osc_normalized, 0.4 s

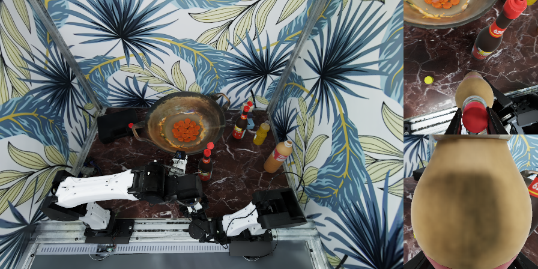R 126 -37 152, 92 38 -9, 39 -90 18, 66. L 115 -16 270, 49 -20 -85, -18 -98 13, 28. Camera -128 -67 902, 59 -2 -81, 2 -100 4

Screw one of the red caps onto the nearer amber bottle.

[-0.027, 0.019, -0.026, -0.045, 0.048, 0.373, 0.44, -0.021, -0.012, -0.015, 0.004, -0.061, -0.484, 1.00]
